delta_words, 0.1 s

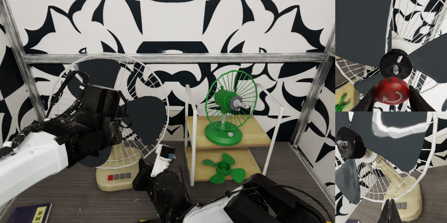R -78 494 504, -44 -2 90, 77 51 39, 0. L -170 351 518, -16 42 90, -25 -89 37, 49. Camera 671, 0 52 85, 100 0 0

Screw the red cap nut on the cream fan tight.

R right 2 up 3 away 1 cw 1 L left 1 up 9 near 1 tipaway 1 close 12
